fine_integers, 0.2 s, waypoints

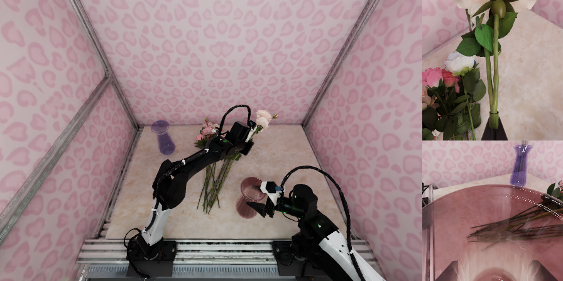R 165 -113 199, 41 88 -25, 90 -43 -3, 69. L 431 -125 204, 56 -54 -63, -69 -72 0, 2. Camera -117 43 885, 64 1 -77, 0 -100 -2
16514,-11297,19875,-17588,-10865,-13330,6885,43143,-12465,20432,23940,-9545,11413,183

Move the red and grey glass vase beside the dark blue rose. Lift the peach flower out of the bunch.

16526,-11292,19913,-17574,-10867,-13351,3994,43183,-12525,21013,23791,-9460,11566,0
